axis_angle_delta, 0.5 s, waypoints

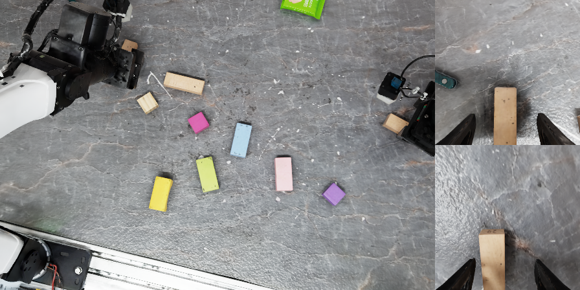R 394 -308 25, 10 16 -98, 96 -29 5, 65. L 396 247 24, 50 -7 -86, -12 -99 1, 65. Camera 141 0 755, 17 4 -98, 23 -97 0

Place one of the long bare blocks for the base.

right position: -1.3 0.3 -0.8; rotation: 0.03 1.00 -0.04 3.2; gripper: 6.5
left position: -0.4 0.0 -0.8; rotation: 0.40 0.91 -0.07 1.0; gripper: 6.5
